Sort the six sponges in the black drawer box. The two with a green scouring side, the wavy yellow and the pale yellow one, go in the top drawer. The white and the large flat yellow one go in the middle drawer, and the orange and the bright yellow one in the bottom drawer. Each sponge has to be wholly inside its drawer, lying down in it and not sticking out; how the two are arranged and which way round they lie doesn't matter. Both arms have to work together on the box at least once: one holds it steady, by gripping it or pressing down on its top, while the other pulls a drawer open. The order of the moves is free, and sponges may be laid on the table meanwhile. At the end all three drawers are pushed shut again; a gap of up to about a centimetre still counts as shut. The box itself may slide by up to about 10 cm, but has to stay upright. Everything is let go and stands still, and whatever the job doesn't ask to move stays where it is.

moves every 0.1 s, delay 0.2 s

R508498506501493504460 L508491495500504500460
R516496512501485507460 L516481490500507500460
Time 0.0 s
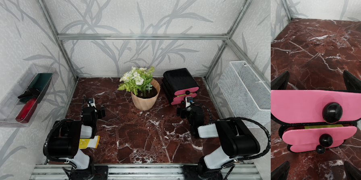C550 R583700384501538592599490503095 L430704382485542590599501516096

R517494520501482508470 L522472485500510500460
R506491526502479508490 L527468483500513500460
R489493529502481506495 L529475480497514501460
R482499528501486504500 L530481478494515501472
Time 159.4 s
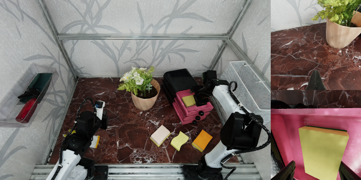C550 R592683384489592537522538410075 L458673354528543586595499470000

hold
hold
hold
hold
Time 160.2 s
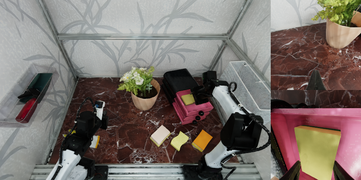C550 R592683385489592539523540411057 L458673354528543586595499470000

R497497520503500500500
R496497522
R496499524
R495502523
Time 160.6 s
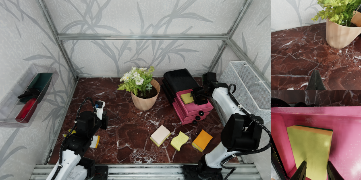C550 R592684385488590541523543412036 L458673354528543586595499470000

R494504516
R495504511
R499492499497501500500
R502479490495501500500
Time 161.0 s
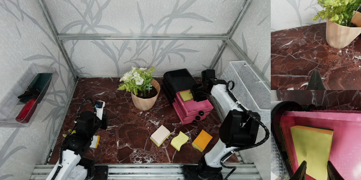C550 R591683390488590542523544413036 L458673354528543586595499470000

R506470475490502498500
R509466461485501497500
R506472450483500496500
R505478444482499495500
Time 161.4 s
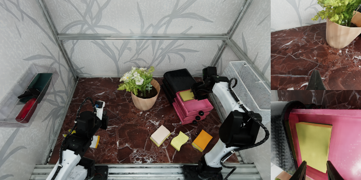C550 R591677388488591539523541412036 L458673354528543586595499470000

R502485445483498495500
R494491448486496495500
R486495451489494495500
R481499451491492495500
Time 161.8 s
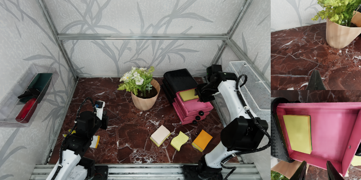C550 R592670376490595528525530408036 L458673354528543586595499470000

R484502461492494496500
R486504463493494496500
R485505463493494496500
R481505458492493496500
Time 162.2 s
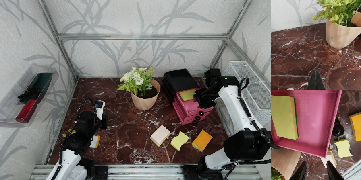C550 R586668362491597522533524409036 L458673354528543586595499470000

R486502466494496496500
R487502466494497496500
R487504463493497496500
R483505457492495495500
